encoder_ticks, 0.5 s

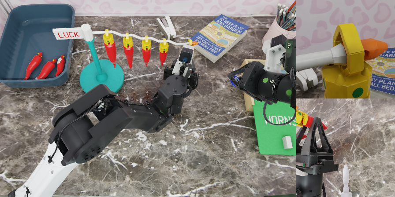R joints 5 67 56 -37 -17 33, 323 -223 203, 61 36 -71, -15 -82 -55, 25. L joints -52 138 80 60 -34 2, 458 -114 119, 96 -29 1, -29 -96 0, 21. Camera -2 3 716, 46 1 -89, 1 -100 0
2102,2805,2689,1625,1856,2420,25,1457,3622,2956,2734,1657,2067,21

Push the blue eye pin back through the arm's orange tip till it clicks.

2102,2805,2689,1625,1856,2420,0,1473,3608,2912,2766,1678,2067,0
